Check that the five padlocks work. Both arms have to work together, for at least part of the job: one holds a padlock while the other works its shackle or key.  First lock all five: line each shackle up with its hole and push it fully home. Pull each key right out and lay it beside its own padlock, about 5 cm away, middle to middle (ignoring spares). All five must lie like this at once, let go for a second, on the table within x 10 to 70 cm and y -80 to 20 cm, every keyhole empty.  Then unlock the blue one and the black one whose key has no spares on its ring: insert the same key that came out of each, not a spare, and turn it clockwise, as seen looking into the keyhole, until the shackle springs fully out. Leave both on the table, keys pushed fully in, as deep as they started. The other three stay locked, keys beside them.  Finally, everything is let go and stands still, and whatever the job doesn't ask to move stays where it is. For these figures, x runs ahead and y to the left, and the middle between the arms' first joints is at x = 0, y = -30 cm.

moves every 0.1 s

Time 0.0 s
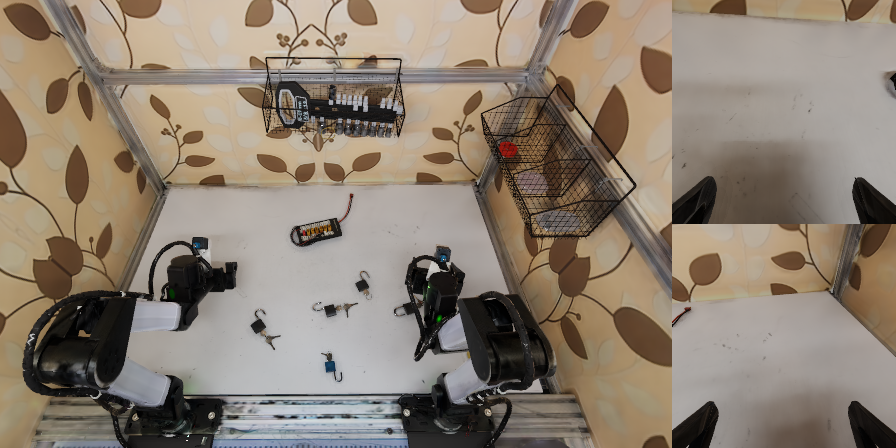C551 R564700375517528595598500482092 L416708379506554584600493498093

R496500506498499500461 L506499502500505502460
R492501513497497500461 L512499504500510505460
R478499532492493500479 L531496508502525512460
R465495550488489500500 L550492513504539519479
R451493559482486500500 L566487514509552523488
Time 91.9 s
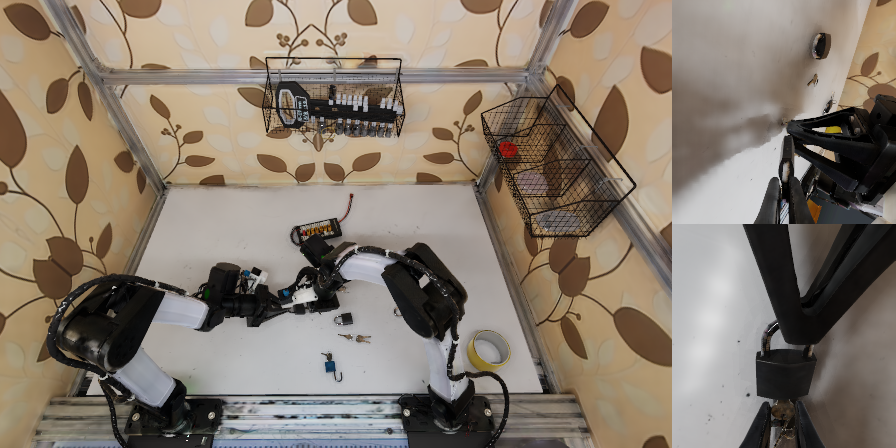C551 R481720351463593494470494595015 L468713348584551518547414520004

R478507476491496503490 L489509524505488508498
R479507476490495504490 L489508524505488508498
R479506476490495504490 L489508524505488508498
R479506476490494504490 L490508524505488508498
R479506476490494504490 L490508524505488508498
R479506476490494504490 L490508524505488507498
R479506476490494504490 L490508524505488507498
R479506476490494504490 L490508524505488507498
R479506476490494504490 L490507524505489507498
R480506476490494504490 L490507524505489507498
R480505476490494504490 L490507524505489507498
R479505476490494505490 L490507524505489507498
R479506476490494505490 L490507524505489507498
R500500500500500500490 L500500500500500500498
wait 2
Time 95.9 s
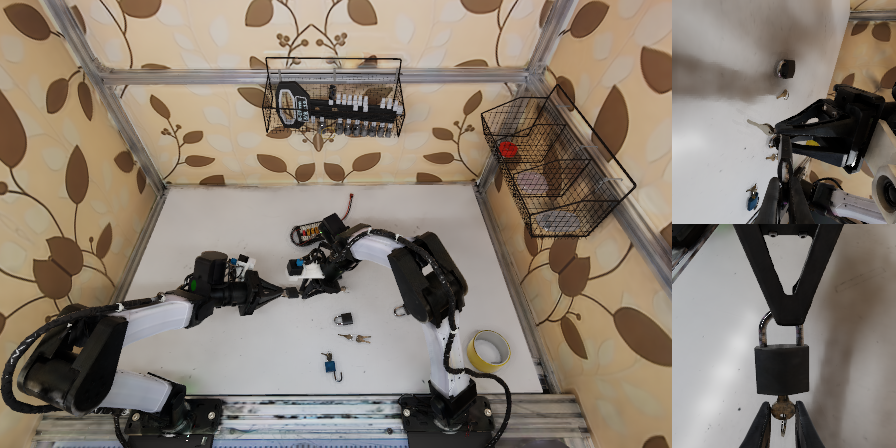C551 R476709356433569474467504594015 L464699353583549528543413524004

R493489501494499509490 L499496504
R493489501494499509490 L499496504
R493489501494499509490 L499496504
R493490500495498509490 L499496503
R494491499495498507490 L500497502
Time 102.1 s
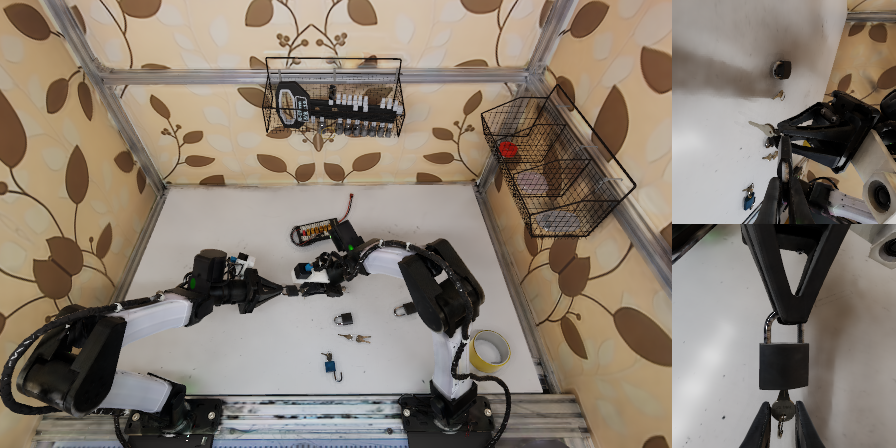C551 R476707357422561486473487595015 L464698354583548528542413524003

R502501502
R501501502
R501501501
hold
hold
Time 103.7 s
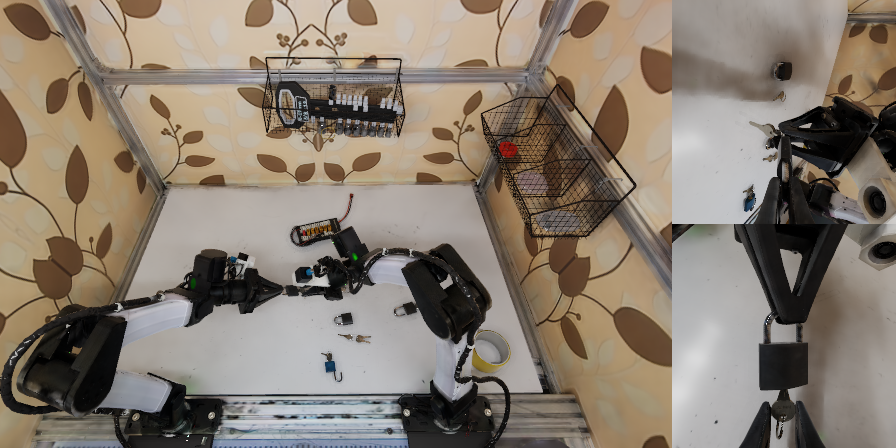C551 R476707357420559495479479595015 L464698354583548529543413524003

R500500502510503503490
R500500502511504503490
R500500502508503502490
R500501502505502501490
R500501502
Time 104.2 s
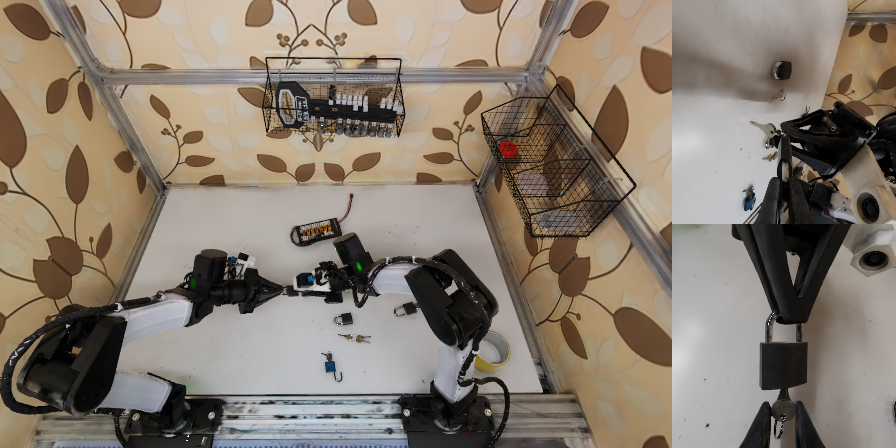C551 R476707357418557505484469594015 L464698354583548529542413524003

R499501502
R500501502
R500501502
hold
hold
R499501501497498499490
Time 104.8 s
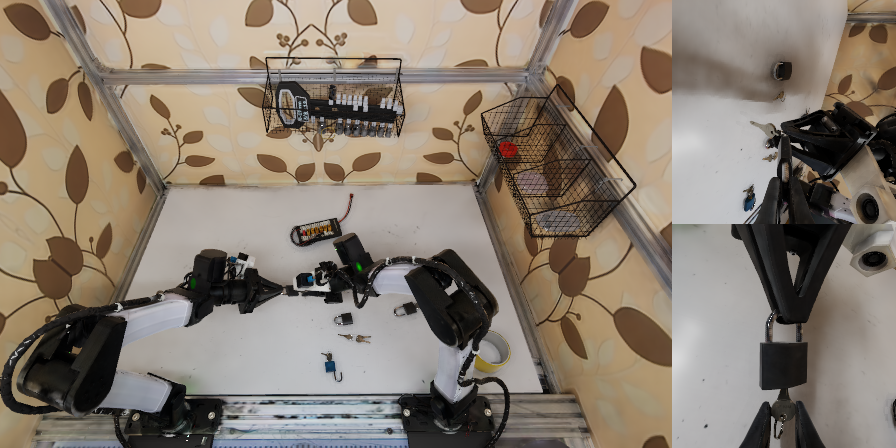C551 R476707357418556505484468593015 L464698354583548529542413524003

R500501500494496498490
R500501500487493496490
R500502499481491494490
R500502497476489494490
R502502494474488493490 L502501496
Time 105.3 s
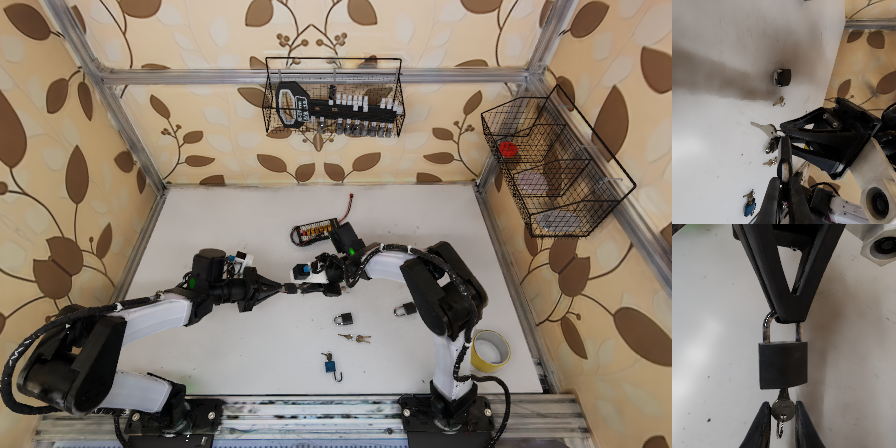C551 R475707359422562492476482595015 L463698355582548532543413524003

R504502491473488493490 L503501495
R504502489472488493490 L503501494499503499498
R505501488475490494490 L504500493499504498498
R505501488477491495490 L504500493499504498498
R506501488483494497490 L504500493499504498498
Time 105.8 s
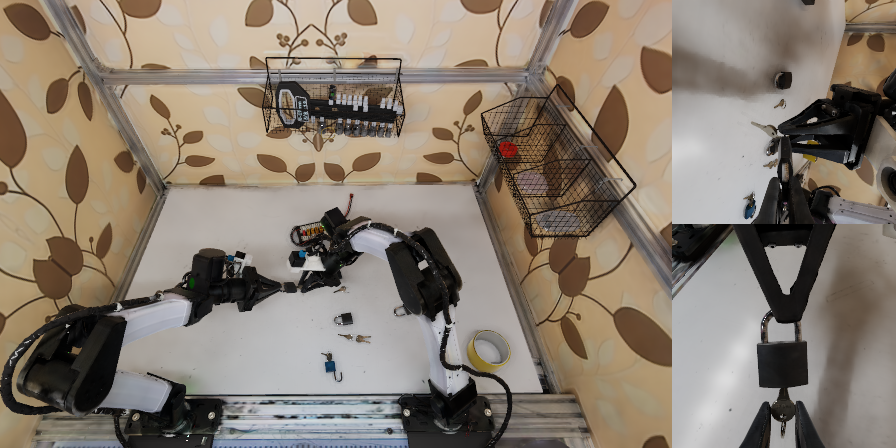C551 R475707359430564469464507593015 L463698356581549532543413524003

R505501489487496499490 L504500493499503499498
R504502490491498500490 L503500494499503499498
R503502493492498500490 L502501496
R502502495493499500490
R501502496494499501490
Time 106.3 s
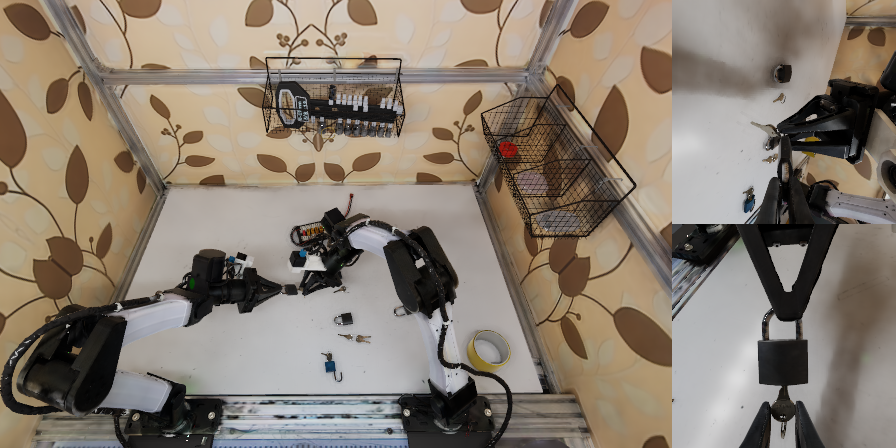C551 R476707357431563464463513592015 L463698354583548530542413525003

R500501497495499501490
R500500498497499501490
hold
hold
hold
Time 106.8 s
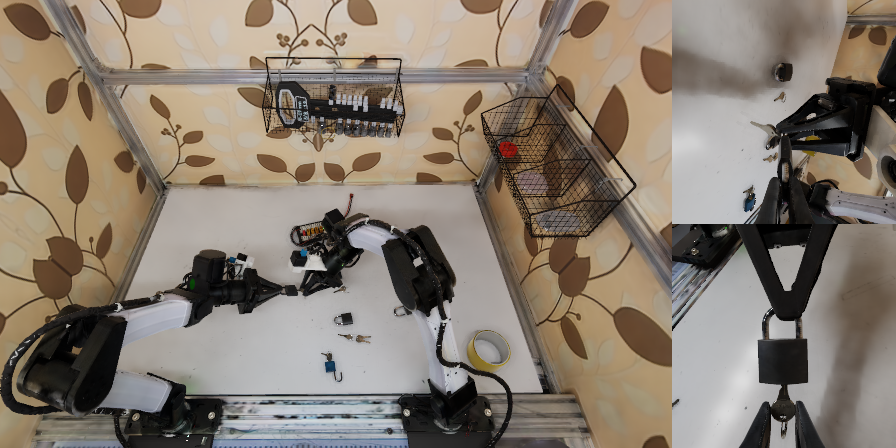C551 R477708357431561461462515591015 L464698354583548529542413525003

L499499502
L499499502
hold
R501500500 L499499501
R503501501501501501490 L498498500
R507503503503502501490 L495497499
R511505504504502502490 L493496498
R516508506506503501490 L491496498
